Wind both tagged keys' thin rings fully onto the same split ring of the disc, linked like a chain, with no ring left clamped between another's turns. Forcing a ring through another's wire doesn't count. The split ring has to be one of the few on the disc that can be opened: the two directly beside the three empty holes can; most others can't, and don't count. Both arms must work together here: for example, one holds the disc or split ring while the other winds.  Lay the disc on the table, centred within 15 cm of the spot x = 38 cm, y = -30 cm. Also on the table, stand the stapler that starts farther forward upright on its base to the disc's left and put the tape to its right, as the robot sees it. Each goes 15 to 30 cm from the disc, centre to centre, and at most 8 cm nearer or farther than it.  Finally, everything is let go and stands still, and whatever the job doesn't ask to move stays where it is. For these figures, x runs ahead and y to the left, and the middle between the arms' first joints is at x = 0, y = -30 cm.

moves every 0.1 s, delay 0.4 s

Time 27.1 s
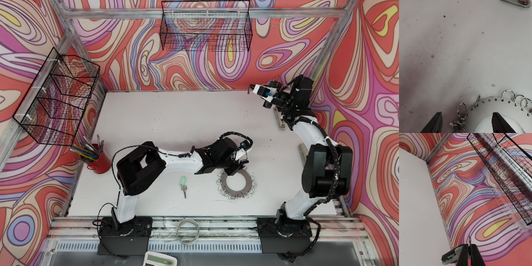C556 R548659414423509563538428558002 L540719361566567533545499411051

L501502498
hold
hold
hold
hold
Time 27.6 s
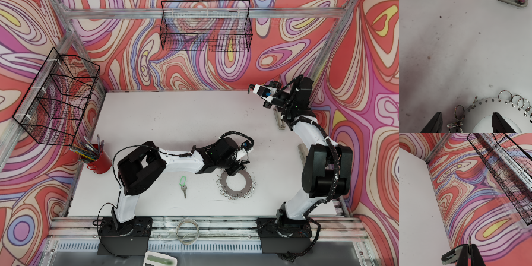C556 R548659414423509563538428558002 L541719361567568531543499410051

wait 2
L502505499502497497460
L503512497503495495460
L504518496504493493479
L501523497504492493500
L500517501503492493500
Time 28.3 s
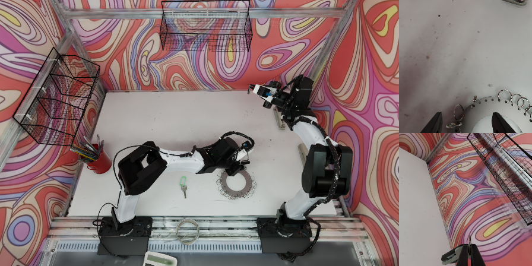C556 R548659414423509563538428558002 L541719360567568530543499410041

L500509505503492493500
L501504506503493494500
L500505504503494495500
L497509502501496497500
L495513502501496498500
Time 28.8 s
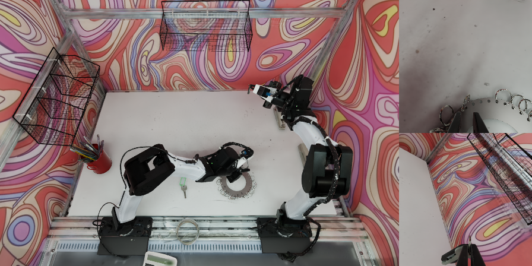C556 R548659414423510563538428558002 L543727357569564534545499411011

L495513502500496499500
L495510502500497499500
L495506502500497499500
L495504501500497499500
L494504501500497499500
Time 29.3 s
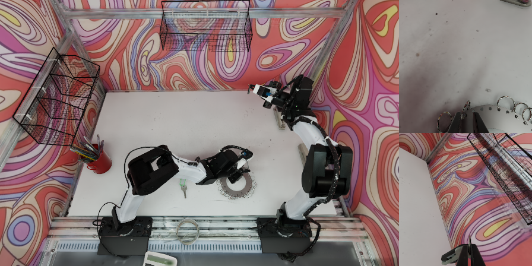C556 R548659414423510563538428558002 L544728358570560537547499412011

L494504501500497499500
L494504501500497499500
L495503501
L498501502
hold
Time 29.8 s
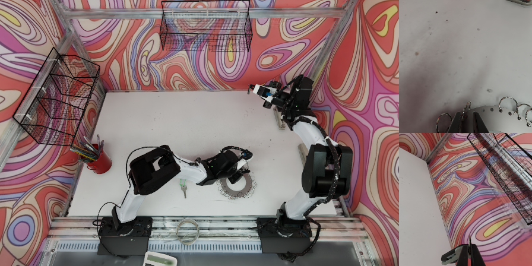C556 R548659414423510563538428558002 L544729358571560538548499412011

hold
hold
L498502500
L499502500
L499501500
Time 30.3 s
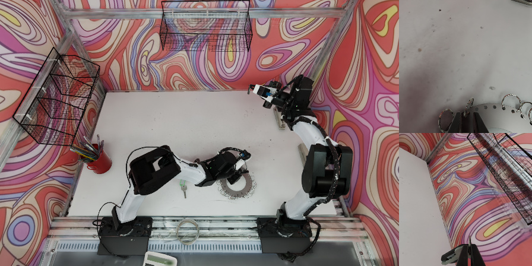C556 R548659414423510563538428558002 L543730359570559539550499413011

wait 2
L500503500
L501505500
L501507501
L501507502
L502505502
L503504502
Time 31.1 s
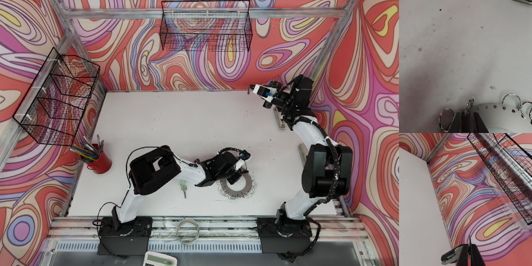C556 R548659414423510563538428558002 L543730358570559540550499413011

L503501502
L503499502
L502499501
hold
hold
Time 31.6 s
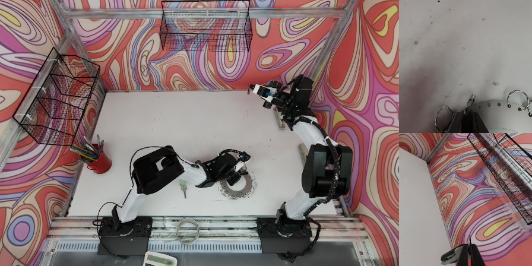C556 R548659414423510563538428558002 L543734359570560539550499413011

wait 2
L503499501
L504498501
L503498501
L503499501
L502499501
L502499501
L502499501
L501499501
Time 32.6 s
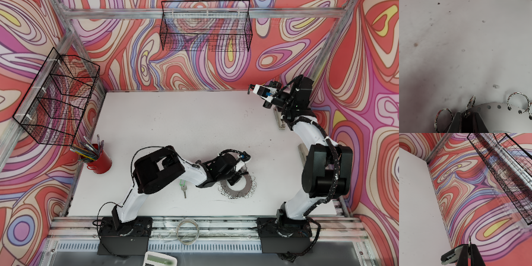C556 R548659414423510563538428558002 L544734359570559540550499413011

hold
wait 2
L500499500500500500489
L500499500500500500489
hold
hold
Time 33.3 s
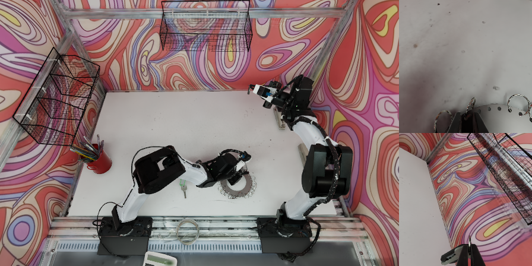C556 R548659414423510563538428558002 L544734359570559540550499413011

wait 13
L500499500500500500514
L500499500500500500509
L500499500500500500506
hold
hold
hold
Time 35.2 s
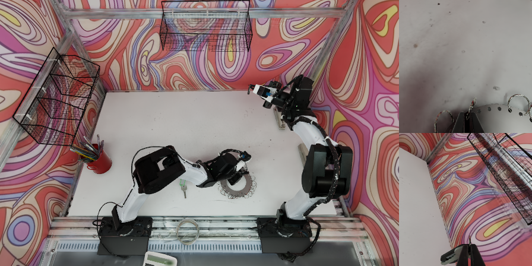C556 R548659414423510563538428558002 L544734359570559540550499413009

L500499500498505504500
L500499500497510507500
L501499499496515509500
L499499498496518509500
L499499496496521508500
L500500494497522507500
L500500494498524505500
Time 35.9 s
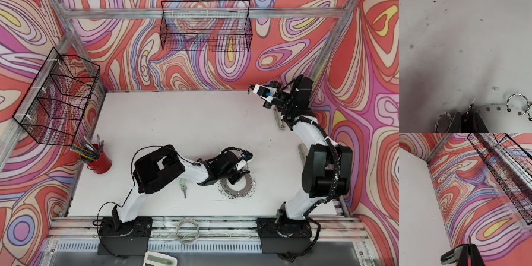C556 R548659414423510563538428558002 L545734359569563536547499411012

L500501493499524504500
L500504493499519503500
L499508492498513502500
L499511491498509502500
L499511493498506501500
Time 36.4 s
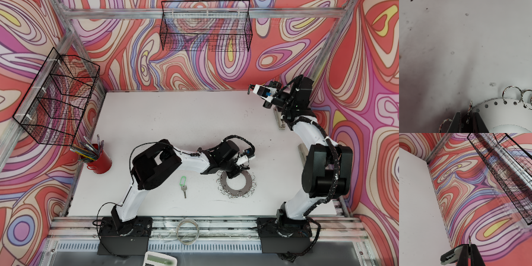C556 R548659414423510563538428558002 L545732361569570519527500404012

L500510496498504501500
L500509497498503500500
L500508498
L500504500
hold
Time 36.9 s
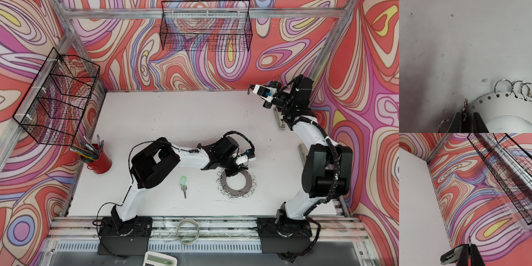C556 R548659414423510563538428558002 L545731359570571511515500401012

hold
L501499501
hold
L501499501
hold
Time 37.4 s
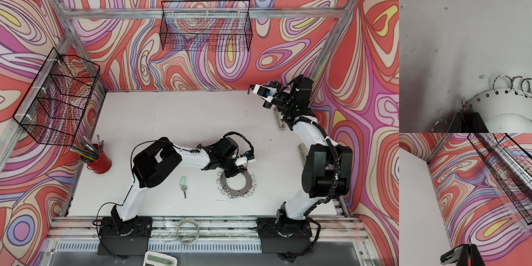C556 R548659414423510563538428558002 L544734359569572508513498401012

hold
hold
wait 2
L499500501
L498500503
L498500503
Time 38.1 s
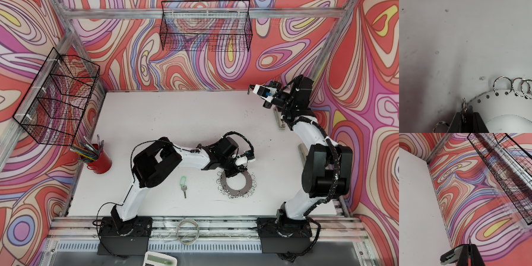C556 R548659414423510563538428558002 L545733359570571508513498401012

L498500502
hold
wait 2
L500500499500500501488
L500500499500500501488
hold
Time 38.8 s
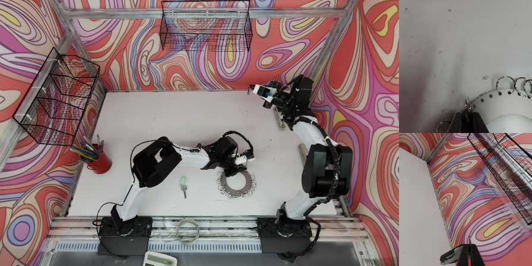C556 R548659414423510563538428558002 L544733360570571508514498401012

hold
hold
hold
hold
hold
hold
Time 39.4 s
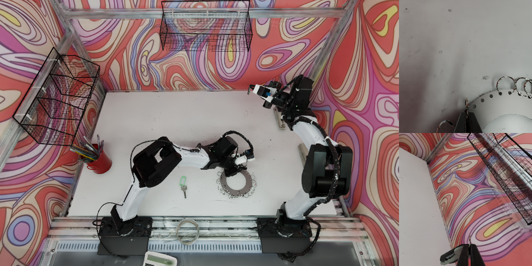C556 R548659414423510563538428558002 L544733360570571508513498401002

hold
L495491501501497498499
L492482501501494497499
L483474500502487495499
L477465499503481494499
L475459502504476491499
L479454504506473489499
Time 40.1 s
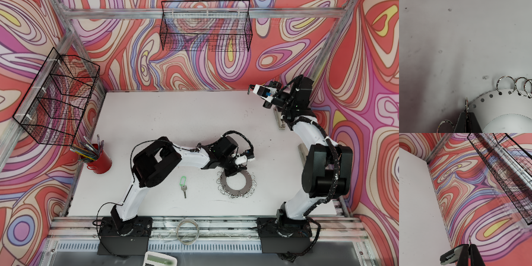C556 R548659414423510563538428558002 L544733360570571508514498401002

L480455504506471488499
L478458503506470488499
L478461501507469488499
L478462499507469488499
L479462496507468488499
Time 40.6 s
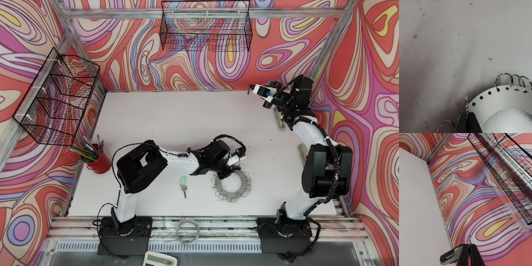C556 R548659414423510563538428558002 L533727358566571525535500406002

L479461494508468488499
L479462490508467489499
L477465487508466490499
L476466485509466491499
L474465484509465491499
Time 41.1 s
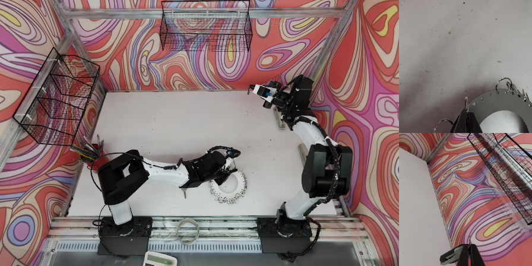C556 R548659414423510563538428558002 L526717353559564549562502422002

L478456487511468491499
L482446491513471489499
L483451498512477490499
L475453510512482492499
L468454519511485494499
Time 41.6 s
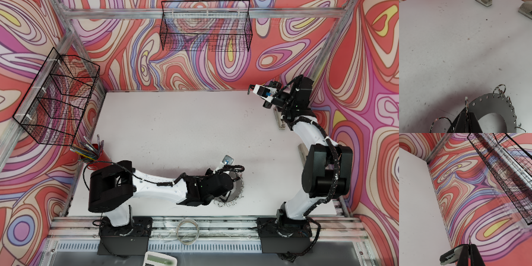C556 R548659414423510563538428558002 L523708343545555570583503445002

L469456520510488495499
R491497492500498500499 L467456525509490495499
R482493483500495500499 L465460528508493497499
R477491478500494500499 L466466527507495499499
R474485472501494500499 L466469527507496499499
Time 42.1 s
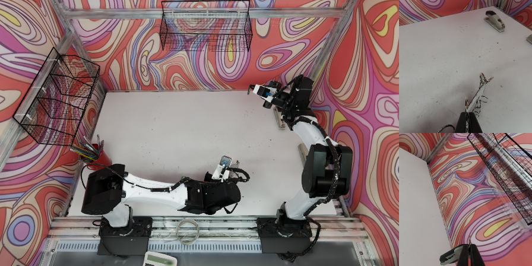C556 R548659414423510563538428558002 L520694342535544582592500460002

R475480469502494500499 L470470525506499499499
R477482472502495500499 L473473523505500498499
R477484473501495500499 L473470524505500497499
R477487473500495499499 L475469524505501497499
R479488475500496499499 L477471522505501497499
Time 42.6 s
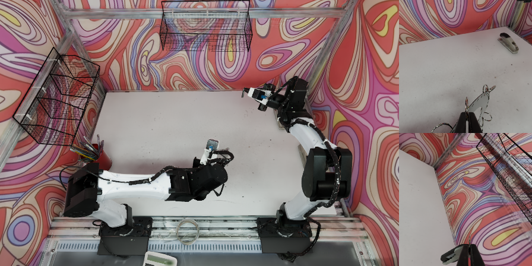C556 R541659408419510557534429561002 L509681352530538588594500467002

R478487474500496500499 L476471522505501497499
R478487474500496500499 L476469522506502497499
R479489475500496500499 L477469521506502496499
R479488475500497500499 L478465522506502495499
R479488474500497500499 L479463522507503494499
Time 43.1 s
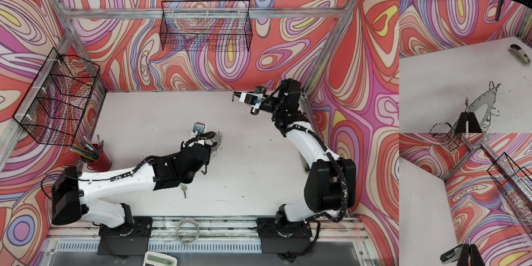C556 R530654398413510549528428563002 L499672363529534589595501469002

R480488476499497500499 L481461521507503494499
R480487476499497500499 L481455521508503493499
R481487477499497500499 L482452520509503493499
R482486478500498500499 L481454519508503493499
R489486484 L487463511507503494499
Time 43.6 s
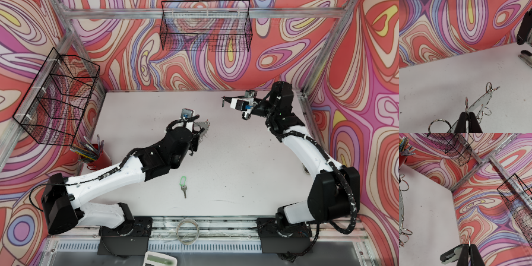C556 R519650389409510541522427565002 L489667373528533590595503470002

R492484487501500501499 L490467508507503495499
R493485489 L492469506507503495499
R492484489501500501499 L490468507507502495499
R493483489 L490467507507501494499
R496481491502500502499 L492468505507501494499
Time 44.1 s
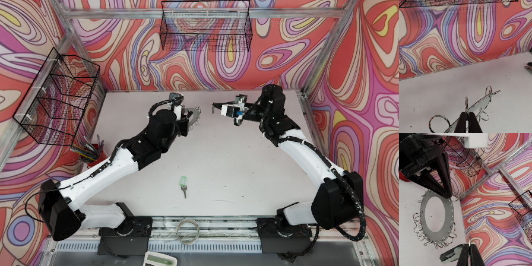C556 R511649381407511535517428567002 L482658382528529591595502470002

R497480492503500502499 L493471504506501495499
R498479493503500502499 L493473504506501495499
R497479492503500502499 L493474504506501495499
R497479492503501502499 L494475504506501495499
R498480493503501502499 L496476503506501496499
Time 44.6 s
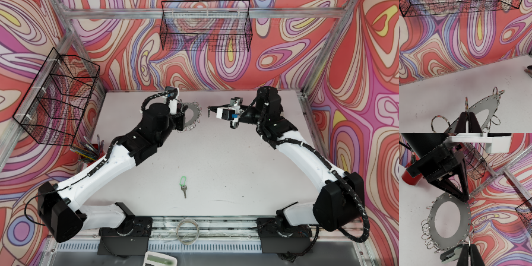C556 R507649377406513532514429569002 L479654385530528591595502468002

R500480495503501502499 L497477502506501496499
R502480497503502503499 L498478501506500496499
R502481497503502503499 L498480501506500496499
R502482498503502503499 L498481500506500496499
R502482497504502502499 L498481500506500496499
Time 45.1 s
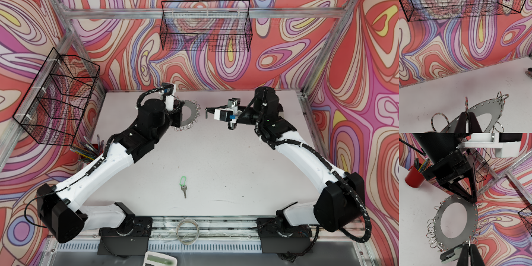C556 R505648375406513530513429570002 L477652387531527591595501468002

R502483497504501502499 L498481501506500495499
R502487498503501502499 L498481500506500495499
R501495500 L499481500506500496499
L499484499505500496499
R499502502 L499487499504500497499
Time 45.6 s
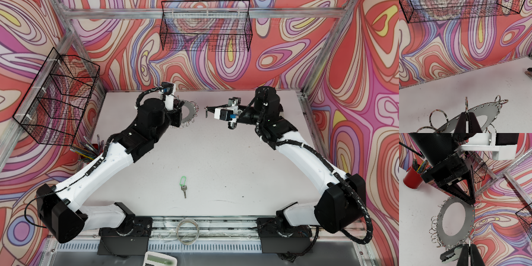C556 R505646375406512531514429569002 L477651387531527591594502467002

R499502502 L499492499
R499502501 L500498500
hold
R499502501 L500503500
R499502501 L500503500
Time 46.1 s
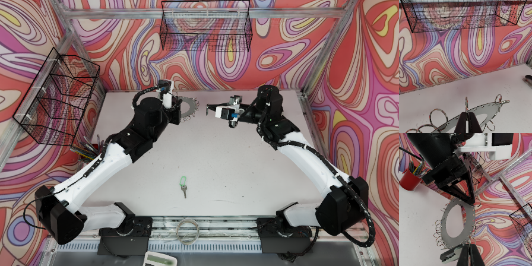C556 R505643374406510532516428567002 L476647387532521592595499467002

R499503501 L500503500
R500503501 L500503500
R500503501 L500503500
R500503501 L500503500
R500503501 L500503500
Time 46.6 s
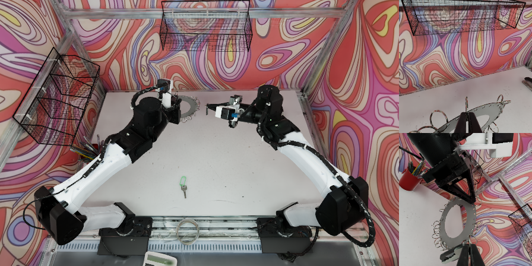C556 R505643375406509533516427567002 L476646387532520592595499467002

R500503501 L500503500
R500503500 L500503500
L500503500
L500503500
L500502500
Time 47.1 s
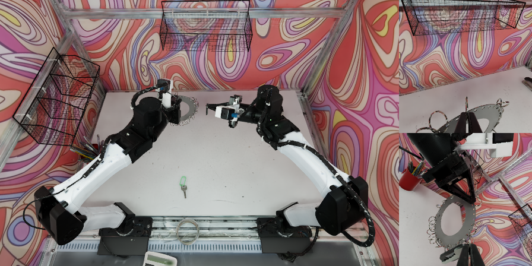C556 R505643375406509532516427567002 L476646387532520592595499467002

L500502500
L500503500
L500502500
L500502500
L500502500
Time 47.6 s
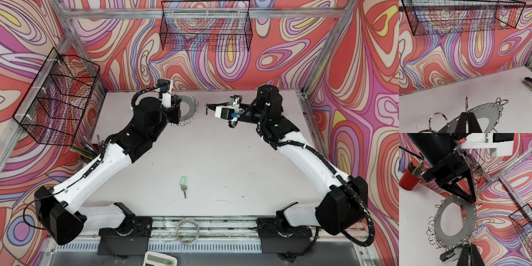C556 R505643375406509532516427567002 L476646387532520592595499467002

L500502500
L500502500
L500502500
L500502500
hold
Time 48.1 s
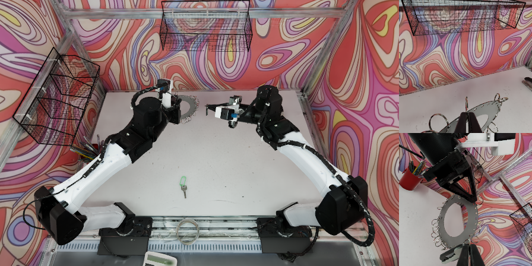C556 R505644375406510532516428567002 L476646387532520592595499467002

hold
hold
hold
hold
hold
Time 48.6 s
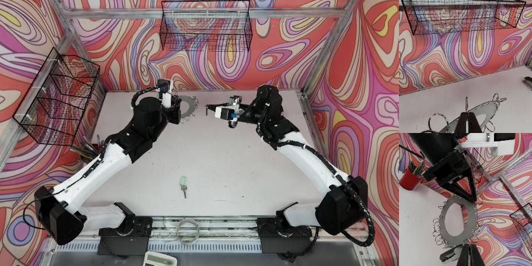C556 R505644375406510532516428567002 L476646387532521592595499467002

hold
hold
hold
hold
hold
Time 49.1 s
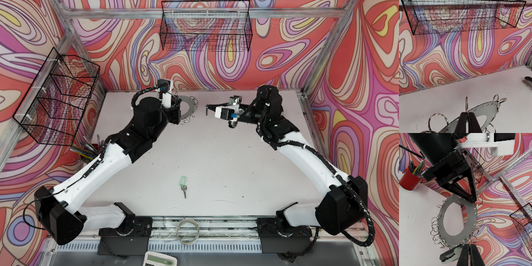C556 R505644375406510532516428567002 L476646387532521592595499467002

hold
hold
hold
hold
hold
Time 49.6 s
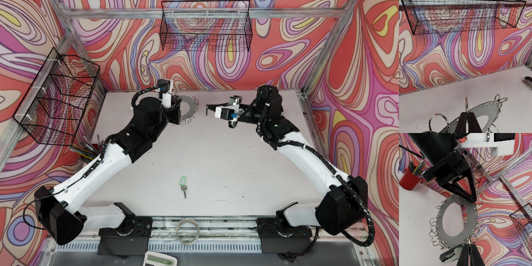C556 R505644375406510532516428567002 L476646387532521592595499467002

hold
hold
hold
hold
hold
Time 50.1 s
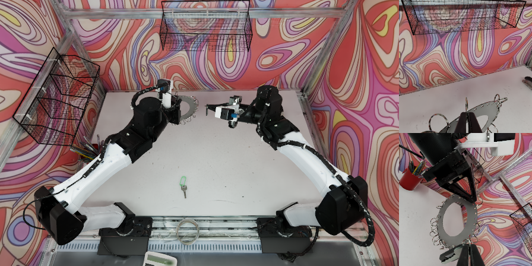C556 R505644375406510532516428567002 L476646387532521592595499467002

hold
hold
hold
hold
hold
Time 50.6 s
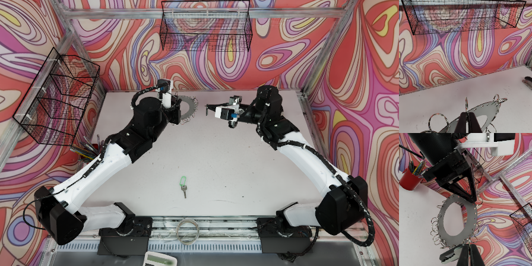C556 R505644375406510532516428567002 L476646387532521592595499467002

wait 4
R487499506
R474498512
R462497518
R460494523
R473491520502503501499
R478488518502504502499
R480488516503504502499
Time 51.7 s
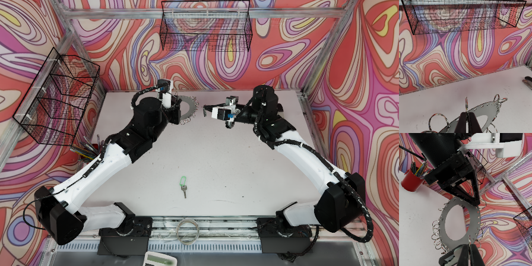C556 R501645375405511530513428569002 L476646387532521592595499467002

R478488516502503502499
R480491515502502501499
R483492514502502501499
R486492511502502501499
R487493509
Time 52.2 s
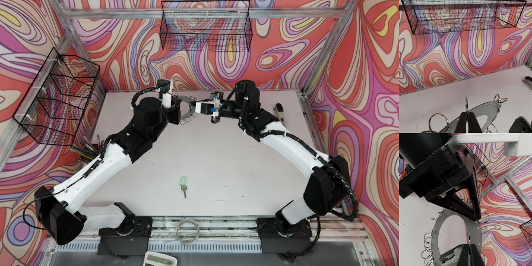C556 R490645380405512530513429569002 L476646387532521592595499467002

R488493509
R488494510
R488494510
R490495509
R493494507
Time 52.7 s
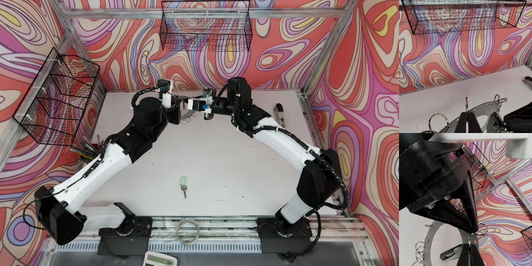C556 R485645383405512530513428568002 L476646387532521592595499467002

R495494506
R495493505
R495494505
R495494505
R496495504
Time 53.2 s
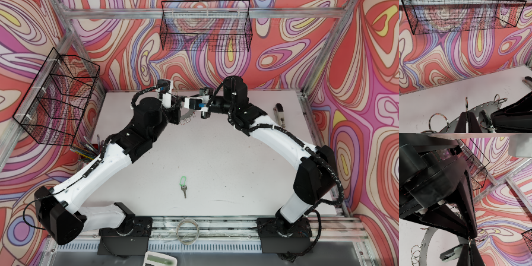C556 R482645385405512530513428568002 L476646387532521592595499467002

R498497503
R499498502
hold
hold
hold
hold
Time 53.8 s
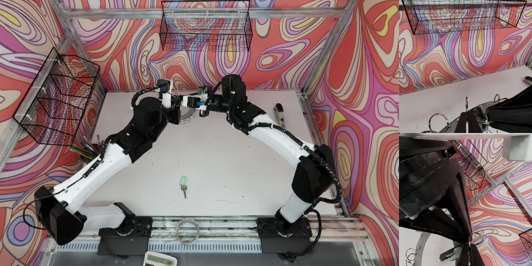C556 R481644386406511532514427567002 L476646387532521592595499467002

hold
R500498501
R501498502
R500498502
R500498502
R500498502
R499499502
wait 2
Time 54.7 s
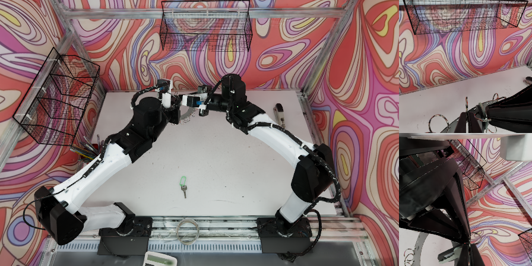C556 R481643386406511532514427567002 L476646388531521593595499468002

hold
R501502500
R501502500
hold
hold
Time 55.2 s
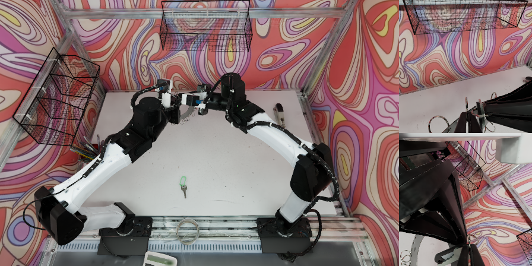C556 R481643387406510532515427567002 L476646388532521592595499468002

hold
hold
hold
hold
hold
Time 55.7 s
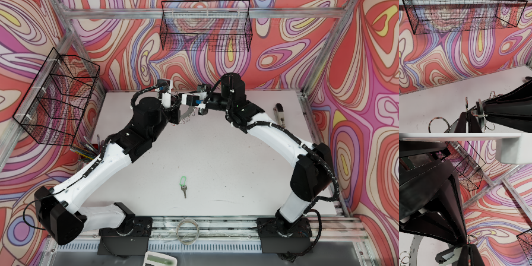C556 R481643387406510532515427567002 L476646388532521592595499468002

hold
hold
hold
hold
hold
R500502500
R499502500
R498502500
R497501501
R497501501
R497501501
R497501501
R497501501
R497501501
R498500500
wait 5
R499498499
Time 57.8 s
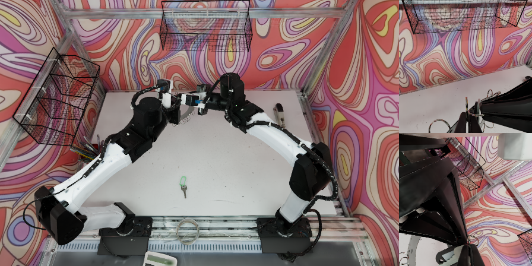C556 R480643388406511532514427567002 L476647388532521592595499468002

R498498500
R498497501498500501499
R499498502496501502499
R500498502494501502499
R501498503493501502499
R501498503495501502499
R501499503497501502499 L502499499
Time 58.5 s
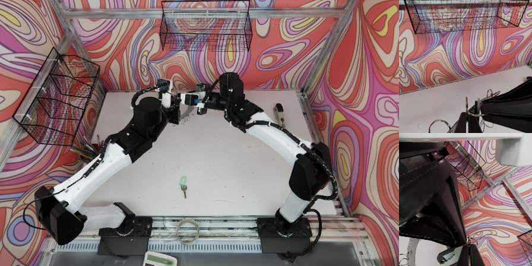C556 R480643388406511532515428568002 L476647388531521593595500469002

R501499503 L502499499
R501499502 L502499499
R501499503 L502499499
R501499503
R501499502 L502499499
